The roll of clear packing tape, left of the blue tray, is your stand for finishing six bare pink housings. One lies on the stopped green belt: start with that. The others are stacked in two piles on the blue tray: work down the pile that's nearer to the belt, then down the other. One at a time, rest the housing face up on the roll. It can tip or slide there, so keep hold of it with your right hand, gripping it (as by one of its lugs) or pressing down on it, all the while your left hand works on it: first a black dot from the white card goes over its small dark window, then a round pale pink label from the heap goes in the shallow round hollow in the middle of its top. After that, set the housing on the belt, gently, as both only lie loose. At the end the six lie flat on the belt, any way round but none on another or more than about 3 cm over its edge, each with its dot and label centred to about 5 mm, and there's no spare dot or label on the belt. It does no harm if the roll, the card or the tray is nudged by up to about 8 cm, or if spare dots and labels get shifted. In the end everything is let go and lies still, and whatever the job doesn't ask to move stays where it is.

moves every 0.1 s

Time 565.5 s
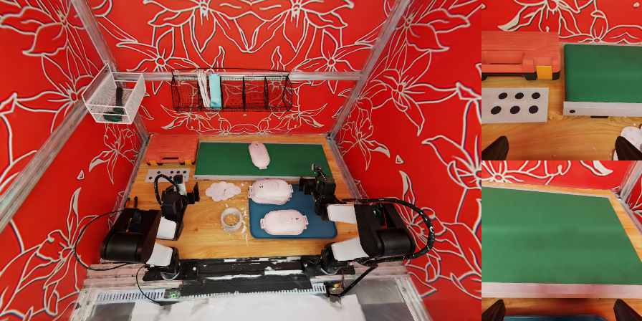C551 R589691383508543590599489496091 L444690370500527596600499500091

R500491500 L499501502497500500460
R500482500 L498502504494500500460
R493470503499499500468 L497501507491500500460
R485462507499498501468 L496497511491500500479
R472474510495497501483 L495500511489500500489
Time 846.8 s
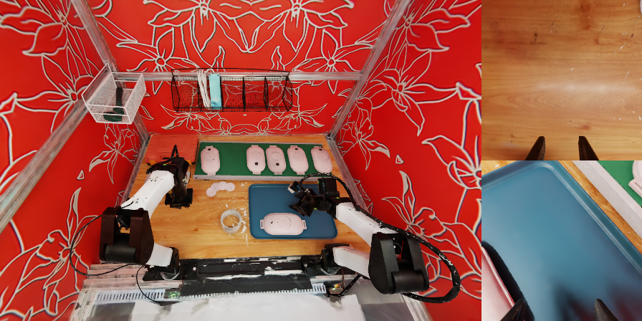C551 R564697352449575543557492582058 L445691342500600499600500506031

R498489486503484501500 L485501540508504501500
R500491484502483501500 L483501542508504501500
R504491484501483501500 L479504547508503501500
R500490488502485502500 L485502539507504501500
R499493485501484501500 L485502539508504501500
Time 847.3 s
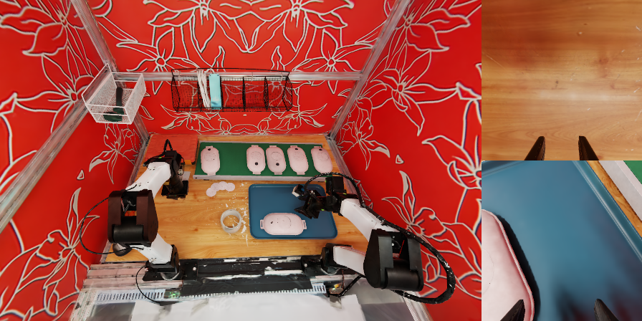C551 R569697348446577534546493588058 L438694353500600503600500505031

R500494483501483501500 L483501542508504501500
R504493482500483501500 L479504548508503501500
R500493486501486502500 L484502539507503501500
R500493484501485502500 L484502539507503501500
R502494481500483502500 L483502541507503501500
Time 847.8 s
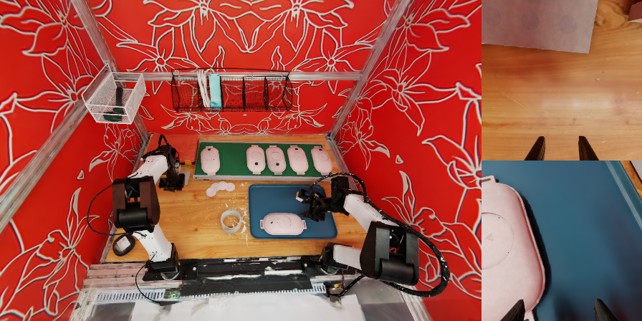C551 R573697343445579525533494594058 L431697365499600507600501504031

R506494480500482501500 L479504548507502501500
R502493484500485502500 L484503538507502501500
R502494481500484501500 L485503537506502501500
R505495479499483500500 L484503539506503500500
R509496477498482499500 L481504545507502500500
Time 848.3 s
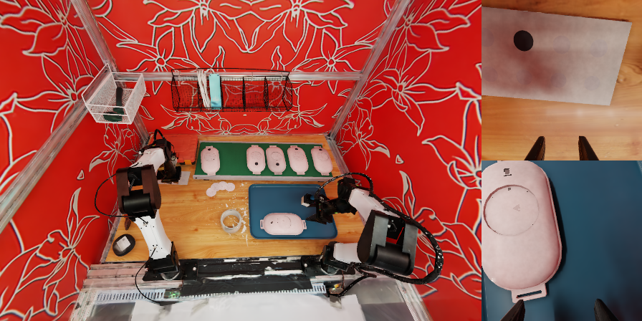C551 R578697338443581514518496598058 L424700378498599510600501504031

R507496480498485499500 L484504536506502500500
R504501482499487500500 L487503530505502500500
R501504484499489500500 L490501529505503500500
R500506486499491500500 L491501529505503500500
R499506487498492501500 L491502525504502500500
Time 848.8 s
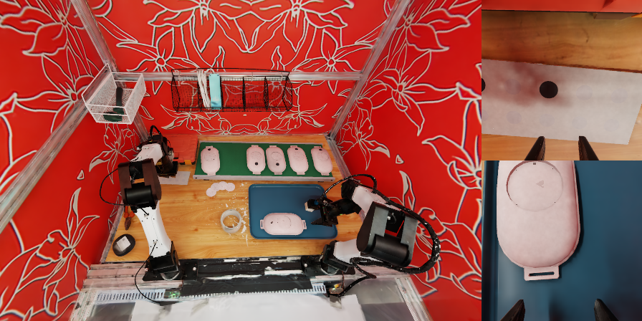C551 R582699334444583507506496600058 L419703388498599514600501504031

R498505487498493501500 L493502521504502500500
R497505487498494501500 L494501518503502500500
R497504488498495501500 L495500517503502500500
R496504488498496502500 L496500517503501499500
R496504488498496502500 L496500515503501499500
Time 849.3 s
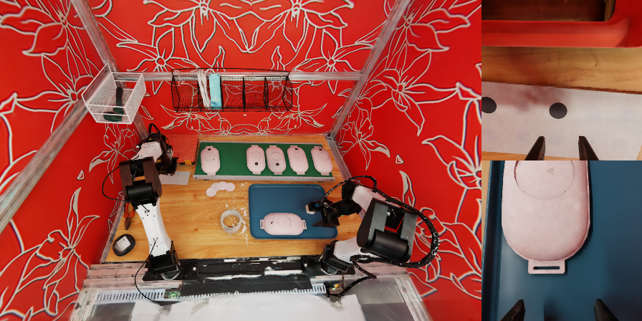C551 R583701333445583503502497600058 L416704392498599515600502504031

R496505489498496502500 L496501514503501499500
R496503490498497502500 L497501511
R496502492498498502500 L499500510
R495500493 L500499509
R494500493 L500499509
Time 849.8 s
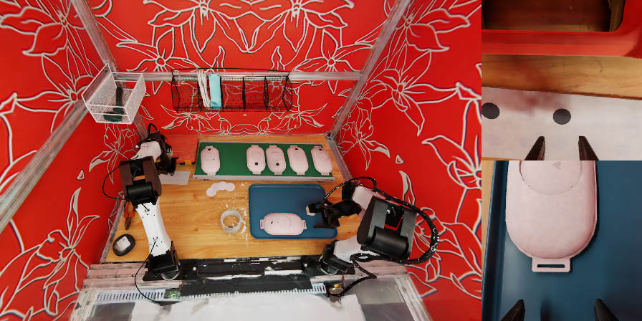C551 R584702332445583502500498600058 L416704393498599515600501504031

R494499493 L500499509
R494499493 L500499509
R494499494 L500499508
R495498495 L500500505
R496498497 L500500504
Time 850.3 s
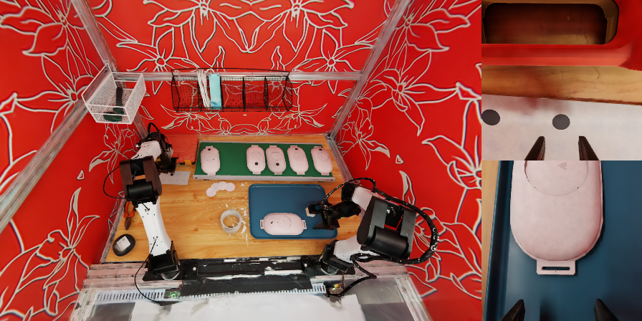C551 R583703331444583501500499600058 L416704395499599517600501503031

R497497498 L500500503
R498498499
R498498499
R498499500
hold
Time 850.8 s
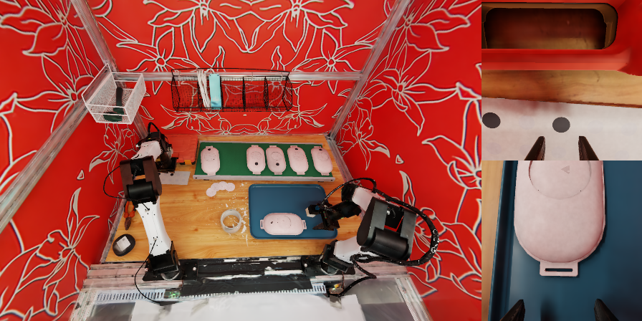C551 R583702330444583500500499600058 L415704396499598518600501503031

hold
hold
hold
R496505500 L500504500
R491510499 L500508500
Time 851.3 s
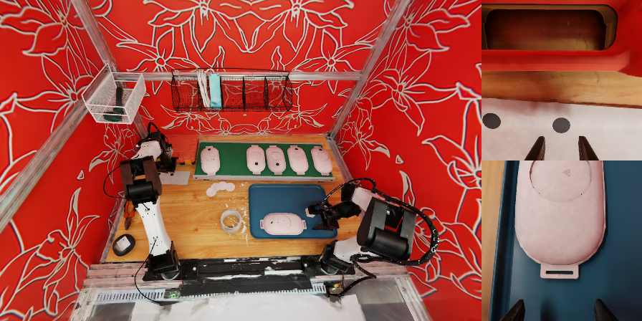C551 R582703329443582499499500600058 L415704396499598518600501503031

R489513499501501500500 L500510500
R492513503 L500511498
R495511507503503499500 L501511496
R496509509503503499500 L501511495
R498506509503503499500 L501511494
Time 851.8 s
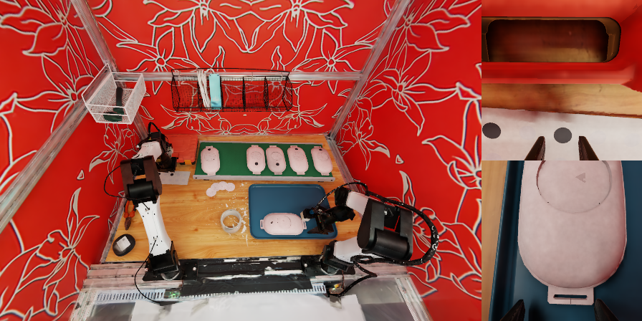C551 R578707327442582498498501600058 L415706398498598520600501503031

R498506508502503499500 L502512493497500500500
R497506508502502499500 L502514492497500500500
R496506507 L502515492497500500500
R496506507 L502516492497500500500
R498505507502502500500 L502513493497500500500
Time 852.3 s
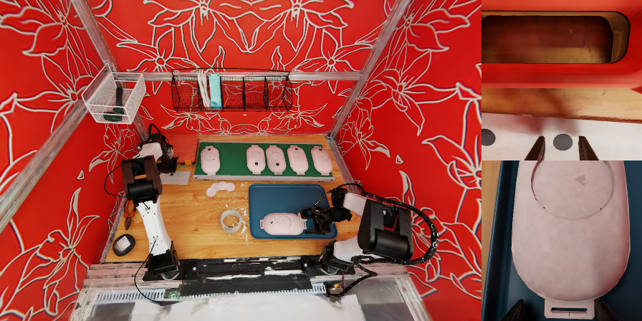C551 R576709328442582499499500600058 L415708397498598520600501503031

R500504507502502500500 L502510493
R501502506 L501508493
R501502506 L501507493
R501502506 L502507493
R502502505 L501506493
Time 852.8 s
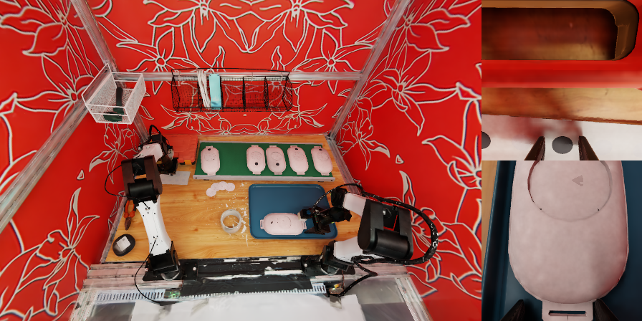C551 R575709328442581500500500600058 L415709397499598519600501503031

R501502505 L501504495
R501502505 L500502497
R501502505501501499466 L500502497499500500482
R501502504502501499466 L501502497499500500482
R502502503501500499482 L501502497499500499490
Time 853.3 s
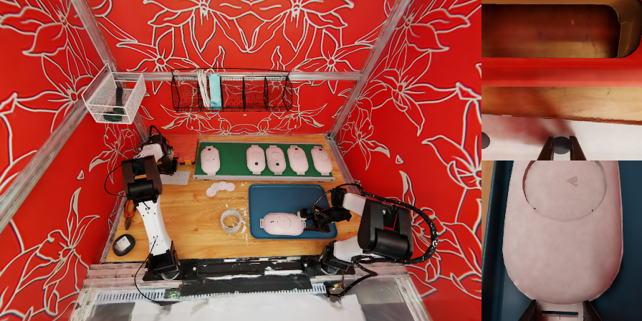C551 R575709328441581500501500600037 L415710397498598519600501503016

R503501503502500498488 L501502497
R503501503502500498488 L502502497
R502501503502499498488 L501502497
R502501503 L501502497499500499507
R503501503 L501502497
R502501502 L501502497
R502501502 L501502497
R502501501 L501502497
R502501501 L502502497
R502501501 L501502497
R502501501 L501502497
R502501501 L501502497
R502501501 L501502497
R502501501 L502502497
R502501501 L501502497
R502501501 L501502497
R502489501 L501495497
R502477501 L501488497
R502463501 L501484497
R499452497497501502490 L501479498
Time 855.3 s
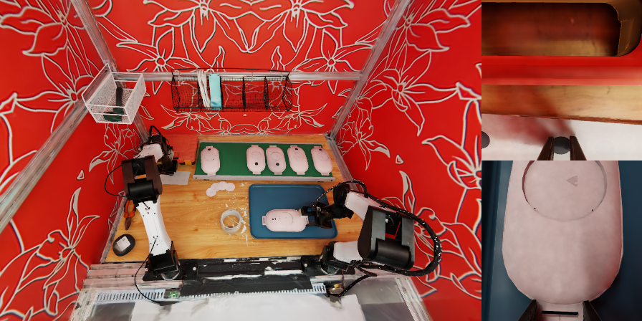C551 R578704333448585507499491600037 L415709396498598518600501503016

R492454488492501506490 L501477499
R487453480489502509490 L500472502
R485451477488502509490 L500468505503500501500
R484451479489503509490 L499465508505500501500
R477450479489505510490 L503466504505499501500
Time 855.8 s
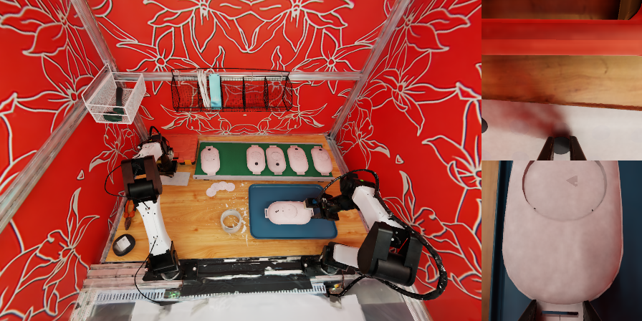C551 R579688334450586510499488599037 L416708393500599512600500503016

R471452478488508511490 L506466498505498501500
R468454477488509512490 L508465495505498501500
R461458479489514513490 L512467488505496501500
R453463480490517514490 L516470484504495501500
R448470480490519515490 L517473480503494501500
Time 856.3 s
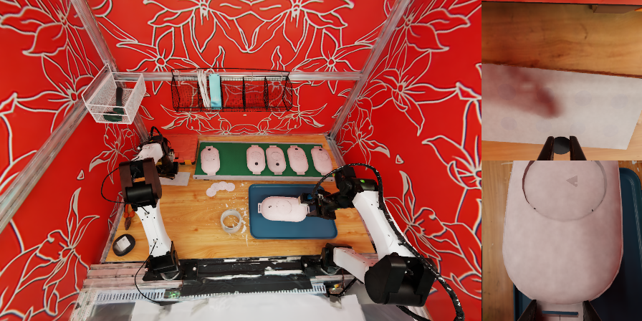C551 R568676330449585513506488599037 L421704386500599510600499504016

R450476485490521515490 L517473482504494501500
R455485489490523514490 L516474482504493501500
R459493491489524512490 L515474482504493501500
R462496494490524510490 L515475483504493501500
R464495498492524509490 L515476482504493501500
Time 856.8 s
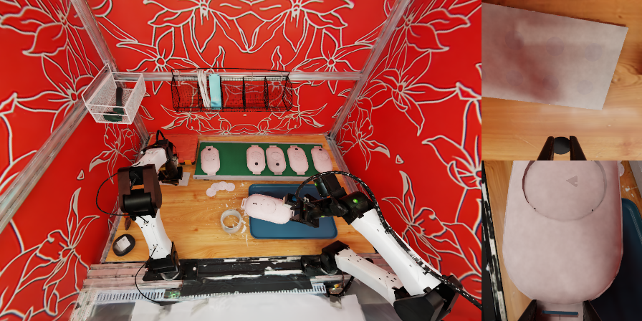C551 R551672325444581519524493597037 L428701375500600508600499509016

R465495501494525508490 L515476481503493501500
R465495503496525507490 L515477480503493501500
R464495504497526507490 L516477480503493501500
R463495505498527507490 L516478478503492501500
R460496506499529508490 L516479478502492501500
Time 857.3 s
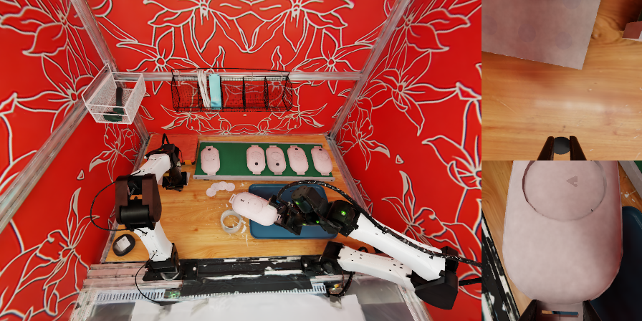C551 R536673321447580528542496590037 L436697365500600506599499514016

R457498505499531507490 L515480479502492501500
R468495508500526508490 L509482486502494501500
R467491508501527509490 L508483487502494501500
R462484508503528511490 L509483486502494501500
R460484505503525510490 L509483486503494501500
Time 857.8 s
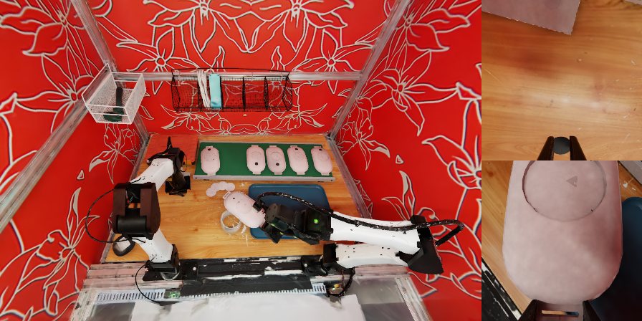C551 R523678319457581540563496577037 L441696358500600504598499518016

R458488503503526510490 L511482485503494501500
R459490504503528509490 L511482484503494501500
R464490503503525509490 L509484486502494501500
R466497502502525508490 L510484484502494501500
R469503502502525507490 L510484483502494501500
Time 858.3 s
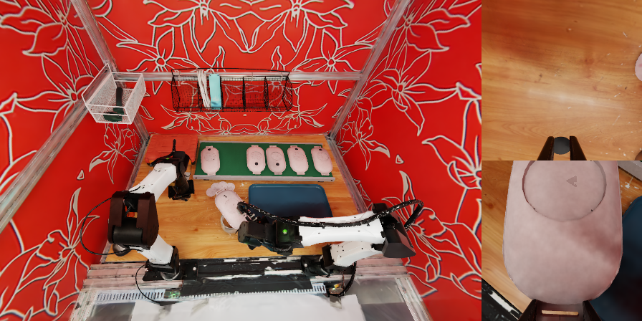C551 R508680316465579551580498559037 L446694351500600503598500522016

R473505502502522506490 L509485484502494501500
R480515502502519504490 L510484482502494501500
R487521503503516503490 L512484480501493501500
R491522504503512503490 L515484476501493500500
R493520502502508503490 L515483474500492500500
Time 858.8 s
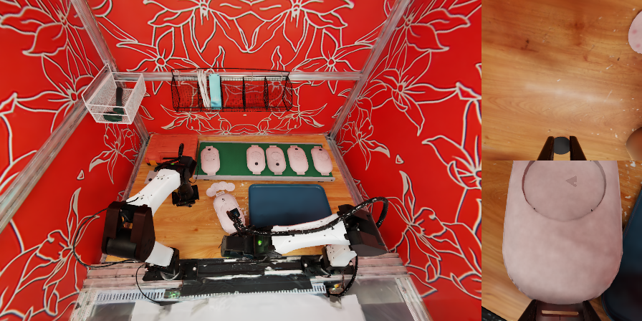C551 R501690315474579555589498546037 L451692344499600502597500524016

R498513501501506503490 L515484473500491500500
R502512499500504501490 L515484473500491500500
R504513498500503499490 L514486474500491500500
R505513497500503498490 L512486477500492500500
R506512497500502497490 L509487481500492500500
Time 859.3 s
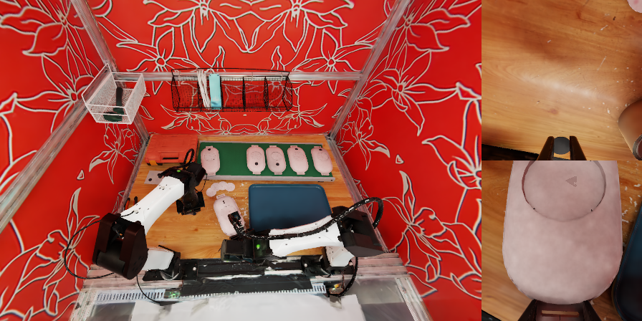C551 R500694313473579555590502543037 L458689333499600499596501529016

R505509498500502497490 L505489487500493500500
R505508499500502497490 L504489489501494500500
R505508499499502497490 L504490490501495499500
R505509499499502497490 L505489490501496499500
R506509498499501497490 L504489490501495499500
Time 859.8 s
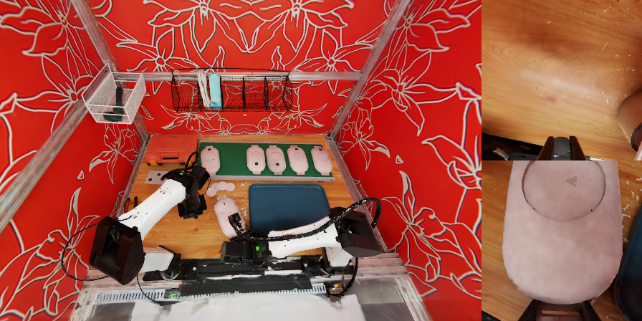C551 R501696313473579555591502542037 L460688330498600498595502533016

R506510497499501497490 L505489490501496499500
R506510497499501497490 L505490490501496499500
R505508497499501497490 L504490491501496499500
R505507499499501497490 L502491494501496499500
R505506499499501497490 L501491496502497499500
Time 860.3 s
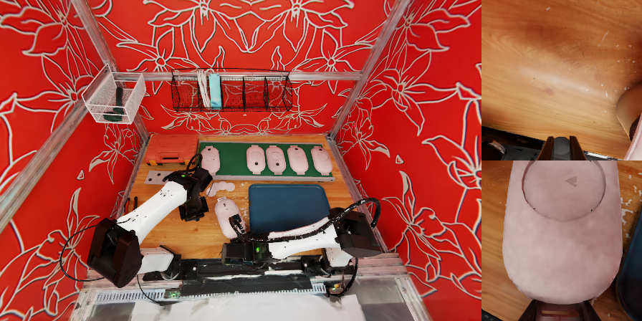C551 R501697312473580554591502542037 L462688327498600497594503534016

R505506500499501496490 L500491498502497499500
R505506500500501496490 L500491498502498499500
R505505500500501496490 L500491498502498499500
R505504500500501497490 L500491498
R504502500 L500492499
